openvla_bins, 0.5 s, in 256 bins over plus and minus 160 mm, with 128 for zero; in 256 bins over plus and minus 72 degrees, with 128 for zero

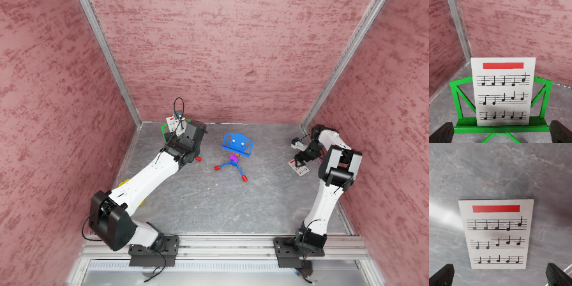R 502 109 974, -4 63 78, 87 -36 33, 90. L -151 -52 747, -38 -44 81, 91 -30 27, 91. Camera 863, 3 -63 -78

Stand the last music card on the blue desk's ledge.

126 140 142 128 128 128 250 128 128 128 128 128 128 254
